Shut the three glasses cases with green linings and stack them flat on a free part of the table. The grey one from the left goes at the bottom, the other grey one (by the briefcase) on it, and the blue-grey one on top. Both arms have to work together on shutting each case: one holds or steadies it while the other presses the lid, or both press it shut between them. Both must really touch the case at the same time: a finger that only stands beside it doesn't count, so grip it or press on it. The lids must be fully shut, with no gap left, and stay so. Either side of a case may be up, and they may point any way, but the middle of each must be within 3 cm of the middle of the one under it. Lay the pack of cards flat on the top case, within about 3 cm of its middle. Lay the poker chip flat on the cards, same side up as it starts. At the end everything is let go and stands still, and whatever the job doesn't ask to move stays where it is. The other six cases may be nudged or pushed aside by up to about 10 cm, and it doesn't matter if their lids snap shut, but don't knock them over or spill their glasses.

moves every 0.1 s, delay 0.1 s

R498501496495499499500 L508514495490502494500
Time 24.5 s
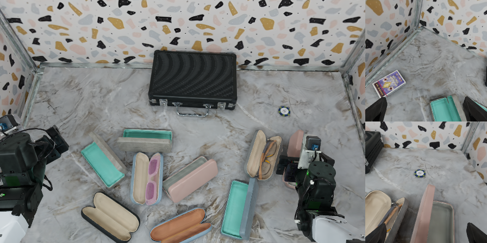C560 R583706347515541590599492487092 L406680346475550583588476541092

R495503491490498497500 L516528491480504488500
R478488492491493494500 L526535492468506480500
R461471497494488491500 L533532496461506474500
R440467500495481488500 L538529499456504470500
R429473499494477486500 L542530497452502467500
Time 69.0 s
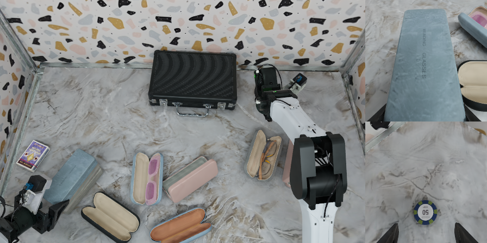C560 R583719393554573542563498422063 L414712317544558568585498447065

hold
hold
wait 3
L501500499499501499519
L504501498499501499519
L508495488497504497517
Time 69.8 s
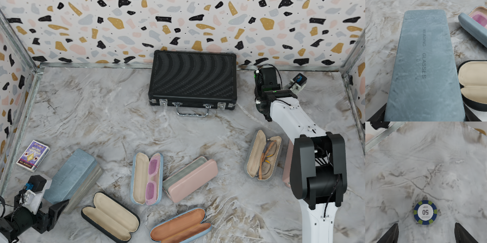C560 R583719393554573542563498422063 L414711317545557569584499446083

L511491478495505495500
L503475471494503495500
L497463466494501495500
L483460476487497497500
L475463485480494497500
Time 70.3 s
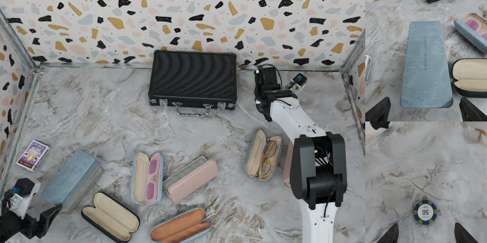C560 R583719393554573542563498422063 L408699311542558570586500449083

L473481507466497499500
L470499522455498501500
L468519537448498505500
L459530541445494512500
L453539544449490520500
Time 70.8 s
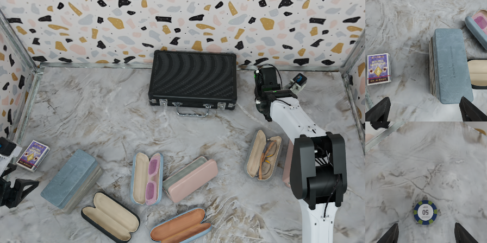C560 R583719393554573542563498422063 L397693329541582540583486445083

L450541544454488527500
L454543541462488529500
L457543539469489530500
L468537524476491523500
L477531513482493518500
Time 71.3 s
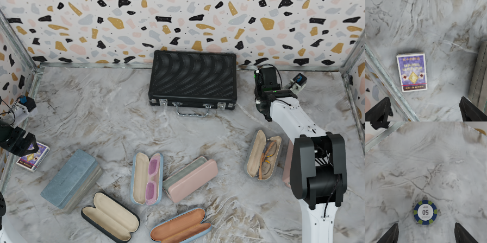C560 R583719393554573542563498422063 L384708356512599510589494454083

L484519497486495512500
L488510491490496508500
L489506488491496506500
L492506488492497505500
L492506488492497505500
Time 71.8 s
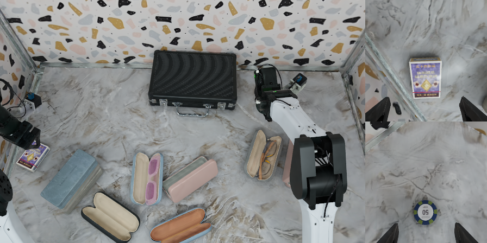C560 R583719393554573542563498422063 L382711358505600505590498457083

L493507488492497504500
L494506490493498503500
L496505493495499502500
L497503496497499502500
L499501498
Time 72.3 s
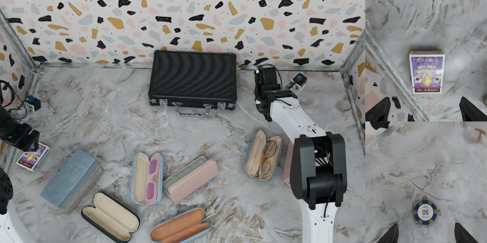C560 R583719393554573542563498422063 L380713355501600499591499459083

hold
hold
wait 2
R501505504
R502509508502500500500 L500501501501501500500
R504522509 L499505502503501500500
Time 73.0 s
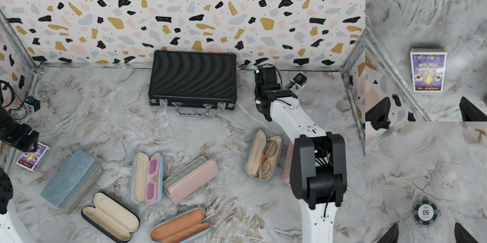C560 R583718393554572543563500422063 L380713355500600498591499459083

R506538508 L498510503504501501500
R507544504498500499500 L499521502504501501500
R508543499496500499500 L499527504504501501500
R506532496496500499500 L499530504504501501500
R504522495497500500500 L499531504504501501500
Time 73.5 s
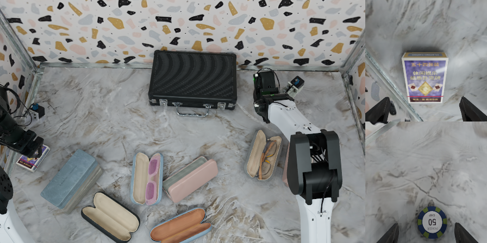C560 R584727396554572544563500422063 L381723354500600498591499459083

R503517496 L500528502502501500500
R503516495 L500524501
R503516495 L500516502
R503516494497500500500 L500511501501501499500
R503515495497500499500 L500507501
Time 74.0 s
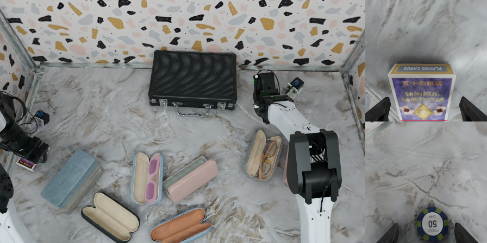C560 R584728396554572544563500422063 L381729353500600498591500459083

R502512496 L500506500
R501507498 L500505500
R501507497 L501505499
R501506496498500500460 L501505499499501499460
R501506496498500500460 L501505499499501499460
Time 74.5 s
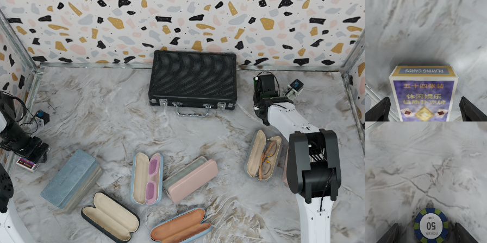C560 R585730396554572544563500422045 L381730354500600499591500459065

R500507496497500500460 L500504499500501499460
R500506495497500500462 L501503499500501499460
R500506495497500500462 L501503499500501499460
R500506495497500500462 L501503499500500499460
R500506495 L501503499
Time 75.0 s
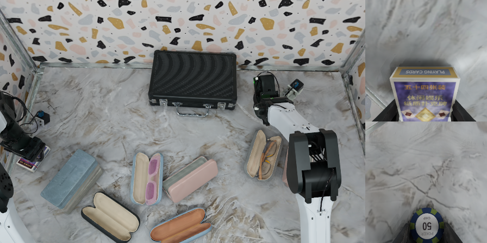C560 R585730396554571544563500422038 L381730354500600499591500458058

R500506495497500500490 L501503499
R500503493495500500490 L501503497499500499490
R501500490494500500490 L502503496
R501484491494500500490 L504495492496500498490
R501468491494500500490 L506486488495500497490
R500458495497500500490 L504470491496500497490
R499448503503500501490 L503455493497500498490
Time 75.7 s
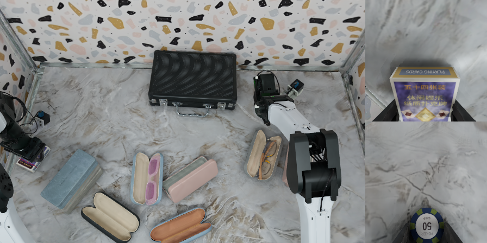C560 R585729392555575536563492423038 L382728352503600496591496458058

R499449509507500501490 L499451502500499501490
R499450514510500501490 L496454508504499503490
R498450516512500501490 L497464504503499503490
R499450518514500501490 L499471501502499503490
R499450519514500501490 L499474501503499503490
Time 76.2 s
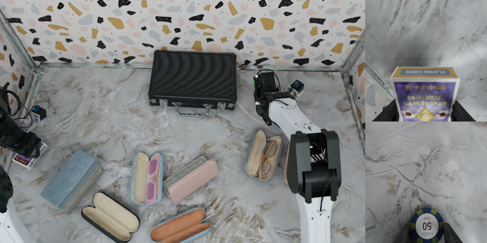C560 R585729390554577533563488423038 L382722353503600495591495458058

R499450519514500501490 L498474503504499503490
R499452518514500501490 L498474504504499503490
R499458516512500500490 L498474504504499503490
R499471512509500500490 L497475504504499503490
R500488508505500500490 L498479503504499503490
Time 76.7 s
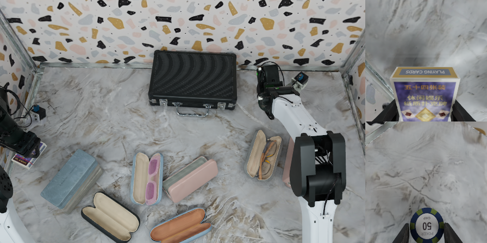C560 R585716394553574542564498423038 L381719353503600496591496458058

R501502502 L499487502502499503490
R501507499 L499496500
R501507498 L499503500
R501507498 L499504500
R501507498 L499504500
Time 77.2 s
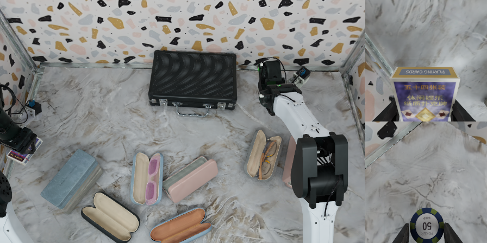C560 R585715396553573544564500423038 L381715353501600499591499459058

R501507498 L499504500
R501507498 L500504501
R501507498 L500504501
R501507498 L500504501
R501507498 L500504501
R501507498 L500504501
R501507498 L504495496498500498490
R500506498 L508486491496500498490
R500504499 L521470484497501498490
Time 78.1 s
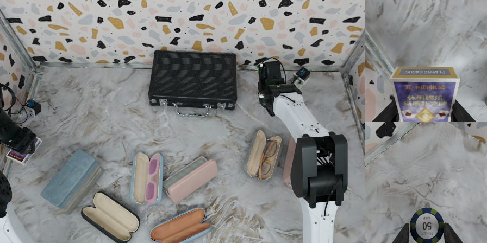C560 R585716395554573543564498423038 L380713353500600498591499459058

L533457479
L550449469500502499490
L561444461502503500490
L569453454502503500490
L570464455501503500490
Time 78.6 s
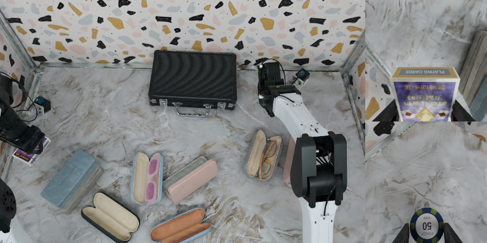C560 R585717395554573542563498423038 L398697344500600500589500454058

L564486462501503499490
L556501468502503499490
L537517475501502499490
L522526484501501499490
L509524492
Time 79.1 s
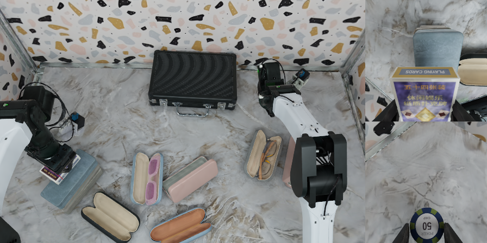C560 R585717395554573542563498423038 L420697331499600498584499446058

L503520495501498499490
L502509498
L501503499
L501501498
L501501497
